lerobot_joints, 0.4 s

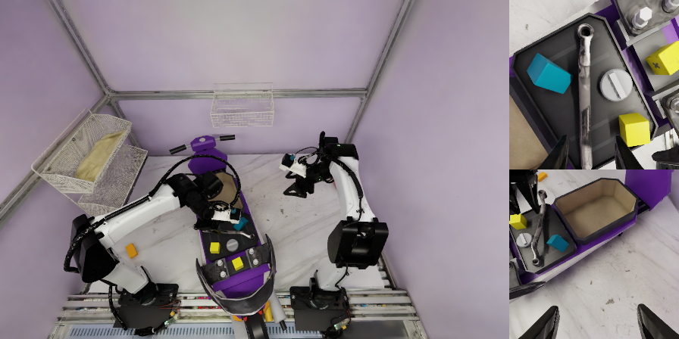R joints -3 94 97 -85 -46 -78, 308 -193 267, 13 71 -69, 98 -19 -1, 71. L joints -44 90 80 -71 17 53, 188 50 170, -8 -34 -94, -99 14 3, 37. Camera -142 -89 869, 65 2 -76, 2 -100 -1
{"right_j1.pos": -3.3, "right_j2.pos": 93.5, "right_j3.pos": 97.1, "right_j4.pos": -84.9, "right_j5.pos": -45.8, "right_j6.pos": -77.9, "right_grip.pos": 78, "left_j1.pos": -43.6, "left_j2.pos": 89.7, "left_j3.pos": 80.4, "left_j4.pos": -70.9, "left_j5.pos": 17.4, "left_j6.pos": 52.7, "left_grip.pos": 41}

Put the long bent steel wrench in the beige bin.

{"right_j1.pos": -3.3, "right_j2.pos": 93.5, "right_j3.pos": 97.1, "right_j4.pos": -84.9, "right_j5.pos": -45.8, "right_j6.pos": -77.9, "right_grip.pos": 77, "left_j1.pos": -43.6, "left_j2.pos": 90.1, "left_j3.pos": 80.7, "left_j4.pos": -70.7, "left_j5.pos": 15.4, "left_j6.pos": 52.7, "left_grip.pos": 40}
